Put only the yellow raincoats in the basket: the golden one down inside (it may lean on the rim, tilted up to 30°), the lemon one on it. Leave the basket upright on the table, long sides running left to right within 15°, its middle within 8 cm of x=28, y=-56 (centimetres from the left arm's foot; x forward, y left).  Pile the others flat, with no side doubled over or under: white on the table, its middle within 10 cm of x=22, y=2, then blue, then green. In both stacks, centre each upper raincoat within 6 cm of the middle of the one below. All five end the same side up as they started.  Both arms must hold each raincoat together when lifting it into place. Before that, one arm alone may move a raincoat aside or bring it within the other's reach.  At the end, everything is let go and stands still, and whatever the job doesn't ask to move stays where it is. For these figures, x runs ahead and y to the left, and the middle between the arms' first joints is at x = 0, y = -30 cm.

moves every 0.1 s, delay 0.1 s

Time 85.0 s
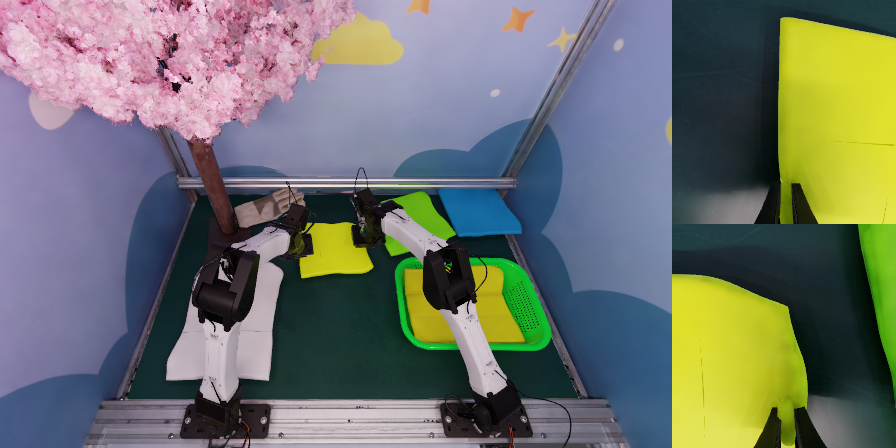C550 R528715408486595529598510514011 L476714401503589545599491512009

R503511495497503499490 L499502498
R503511495497503500490 L499502498
R503510495497503500490 L500502498
R502508495497503500490 L500499498499501500492
R501505495497504501490 L500497498499501499492
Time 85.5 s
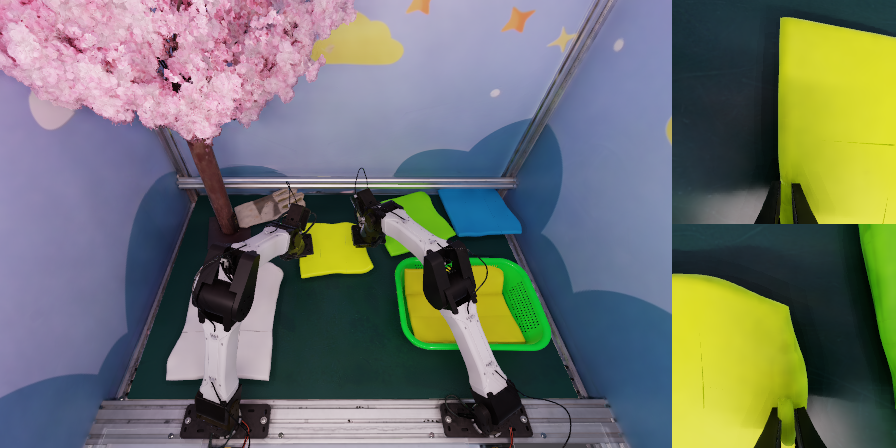C550 R528715408486594530598510515011 L476714401503589545599491512009

R499497495497504502490 L502490499499501497492
R496488495498504504490 L504484500500501496492
R492478494498504507490 L508473501500501494492
R488467494499504510490 L511463502500500491492
R486452495498504517490 L515447503501500490492
R485436498499504523490 L519432506503500488492
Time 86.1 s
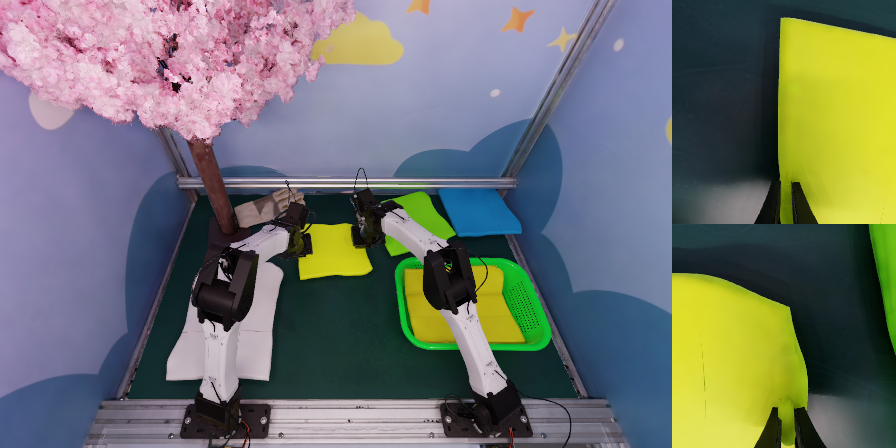C550 R528714406484595526598512514010 L475713399503591541599492511009

R487414501500505531490 L520414509506499487492
R487395504502505538490 L524399511509498486492
R498383502504505536491 L532390506511498486492
R510382497505504531491 L536387498511497488492
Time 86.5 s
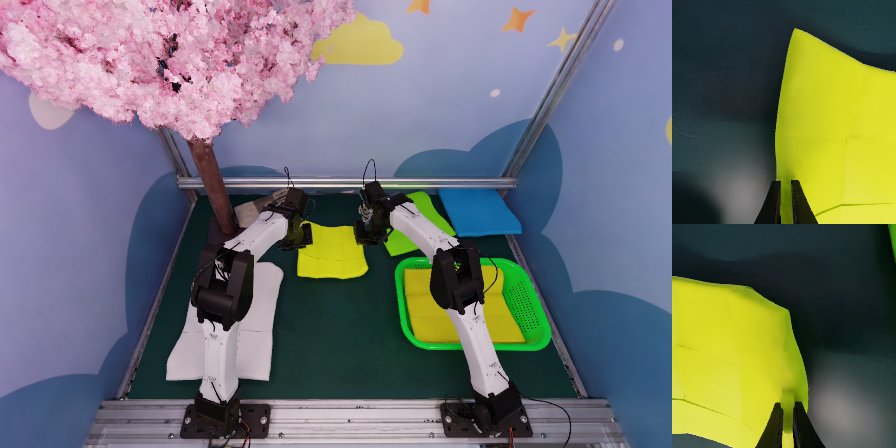C550 R525703403465592519594534510009 L477701400507593536599489510009

R528393486506504520491 L547393486511497489492
R541403478506503512491 L554399478510497489492
R553422469507503505491 L561417468509497488492
R560438465507503500491 L565430463508496486492
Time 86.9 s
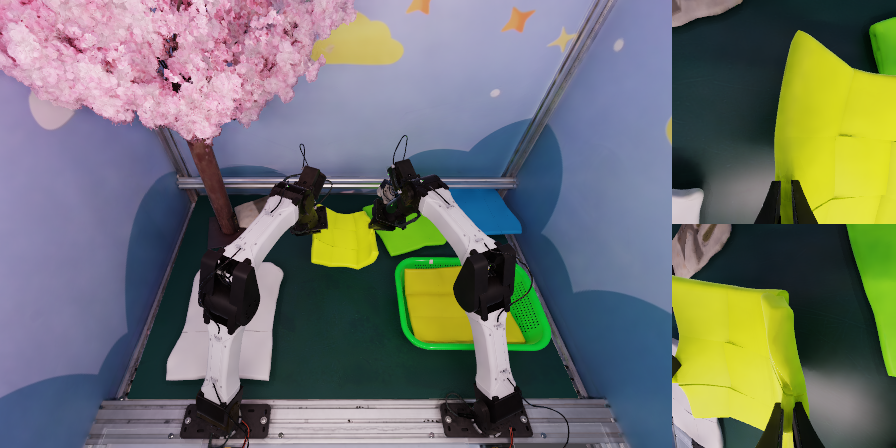C550 R534680399452585521587548505009 L492681397512592538599485506009

R568457461508502497491 L568447460507495484492
R570466463509501495491 L571451461508494481492
R572471465511501494491 L574449463510494478492
R572471466512501493491 L575449465511494477492
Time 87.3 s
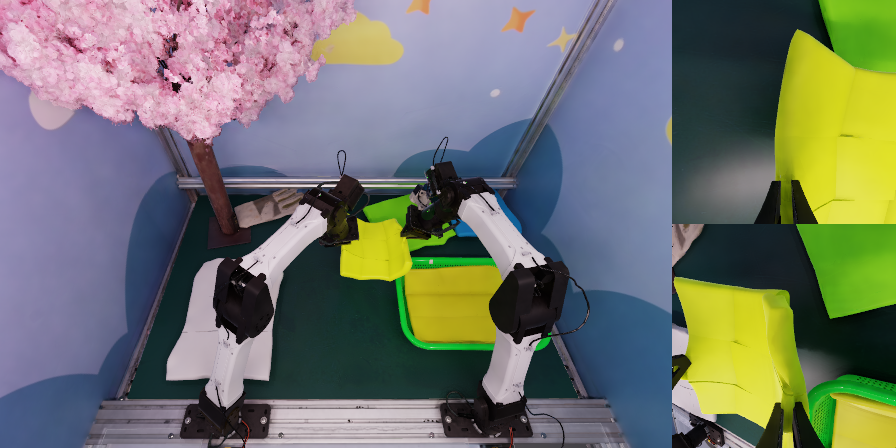C550 R553673386456588519589545500009 L510678385515592535598482503009

R572472466513500492491 L577448466511494475492
R572473466513500491491 L580447467511494474492
R572476465513500490491 L582448467510495473492
R572478465512499490491 L584450467508495472492
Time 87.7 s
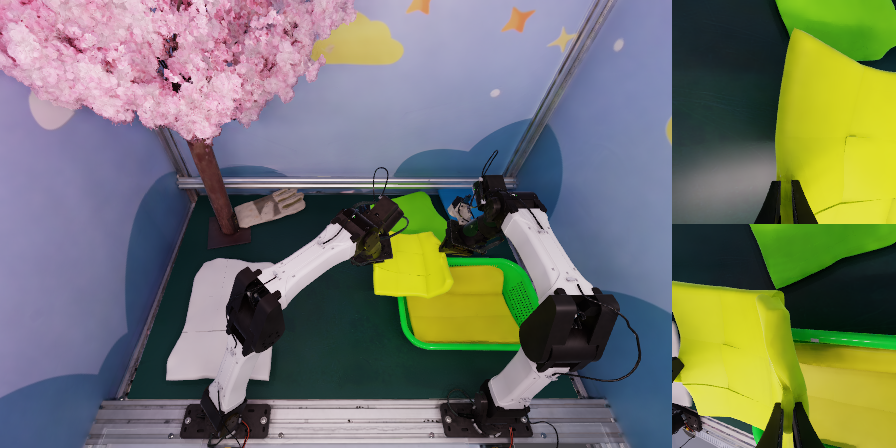C550 R579671370464591521593538497009 L534677369524590537596474502009

R570482466513499489492 L584455469508496474492
R568485468514498489491 L583461469508496475492
R559494473517497490492 L572469473511496481492
R552499479520496491492 L562473477514496486492
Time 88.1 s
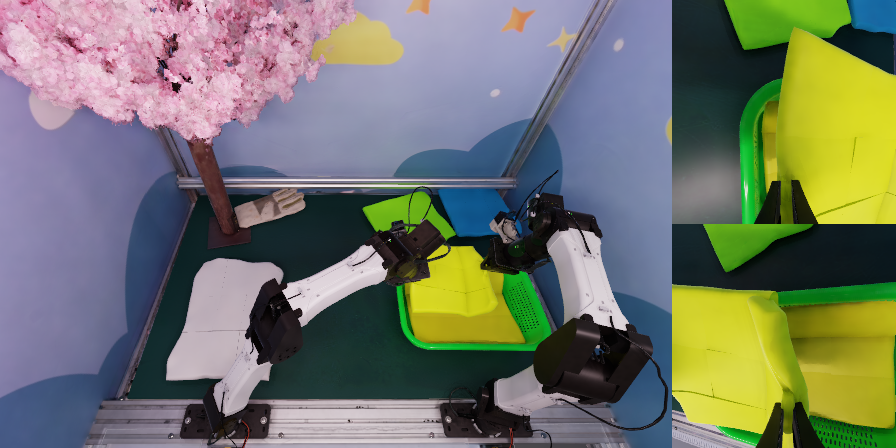C550 R600670358471593524595531495009 L554677359532586540594465499009

R539510491524496492492 L545481486518495493492
R530515502529495492492 L532488494521493498492
R519521512531495492492 L518497502522492502492
R515521519532496492492 L512501507523491504492
